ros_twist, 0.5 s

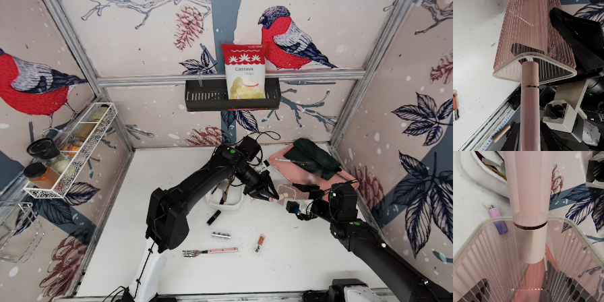R 317 -221 160, 74 50 -45, 59 -16 79, 68. L 279 -126 212, -36 -72 -59, -15 -58 80, 18. Camera -79 30 817, 70 0 -72, -2 -100 -2

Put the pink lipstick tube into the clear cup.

right_twist: {linear: {x: 0.000, y: 0.000, z: 0.000}, angular: {x: 0.00, y: 0.00, z: 0.00}}
right_gripper: {position: 0.050}
left_twist: {linear: {x: 0.018, y: -0.032, z: -0.021}, angular: {x: 0.02, y: 0.00, z: -0.01}}
left_gripper: {position: 0.003}
